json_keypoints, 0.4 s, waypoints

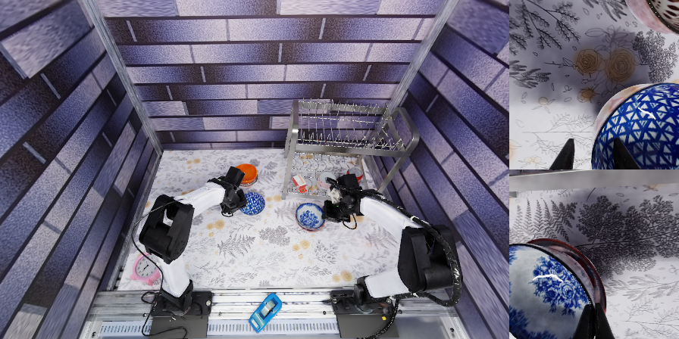R 288 -227 76, 23 30 -93, -9 -94 -32, 4. L 349 124 57, 26 -20 -94, 30 -91 28, 35. Camera -130 56 884, 64 0 -77, -1 -100 -1
{"right": {"points": [260.7, -262.6, 187.9, 288.9, -215.8, 80.4, 286.8, -238.4, 72.6]}, "left": {"points": [317.8, 148.5, 170.7, 357.3, 98.9, 65.1, 340.7, 149.2, 49.7]}}

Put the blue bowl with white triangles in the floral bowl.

{"right": {"points": [261.9, -261.9, 188.3, 290.9, -199.4, 85.8, 285.6, -254.4, 67.4]}, "left": {"points": [318.2, 147.5, 171.1, 353.1, 113.3, 61.1, 347.2, 131.5, 55.3]}}
